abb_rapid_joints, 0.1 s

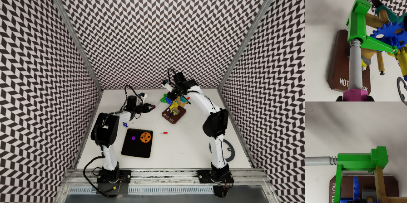R joints 23 125 126 -59 -13 -22, 483 -50 190, 38 39 -84, 74 -67 2, 5. L joints -14 109 61 19 46 -30, 436 69 124, 40 -85 -34, -44 -50 74, 23. Camera -120 56 881, 63 1 -78, 0 -100 -2
T_ROB_R: MoveAbsJ [23.3,125.3,126.4,-59.2,-13.1,-21.6], vmax, fine, tool0;
T_ROB_R: g_MoveTo 5.4;
T_ROB_L: MoveAbsJ [-14.3,109.0,61.0,19.1,46.1,-29.8], vmax, fine, tool0;
T_ROB_L: g_MoveTo 23.2;

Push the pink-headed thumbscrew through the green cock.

T_ROB_R: MoveAbsJ [23.6,124.8,125.5,-58.9,-12.9,-21.3], vmax, fine, tool0;
T_ROB_R: g_MoveTo 0.0;
T_ROB_L: MoveAbsJ [-14.9,109.6,61.6,19.5,45.5,-29.9], vmax, fine, tool0;
T_ROB_L: g_MoveTo 0.0;
